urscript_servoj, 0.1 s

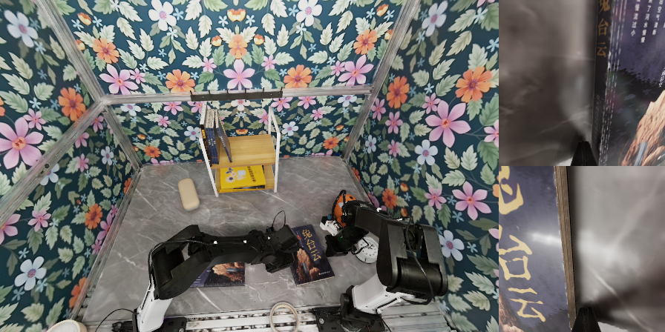R joints -14 89 42 -51 -17 -24, 202 -307 14, -6 32 -95, 14 -94 -32, 0. L joints -66 119 77 -21 5 -77, 181 -138 13, 9 -43 -90, 13 -89 44, 0. Camera -99 0 821, 70 -3 -71, -6 -100 -2
servoj([-0.2519, 1.5510, 0.7391, -0.8875, -0.3040, -0.4210]) # right
rq_move(255) # right
servoj([-1.1492, 2.0793, 1.3462, -0.3722, 0.0950, -1.3371]) # left
rq_move(255) # left

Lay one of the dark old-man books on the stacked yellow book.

servoj([-0.2534, 1.5463, 0.7144, -0.8762, -0.3019, -0.4227]) # right
servoj([-1.1607, 2.1427, 1.3991, -0.4290, 0.1053, -1.3449]) # left
